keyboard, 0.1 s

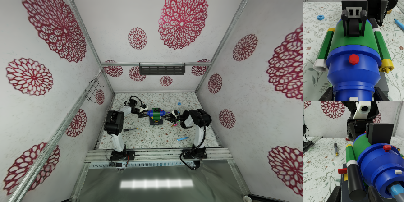R 149 774 443, -100 0 6, 6 0 100, 34. L -41 768 486, 90 42 5, 5 0 -100, 52. Camera 878, 0 76 65, 100 0 0

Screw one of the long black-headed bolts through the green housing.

L> x42
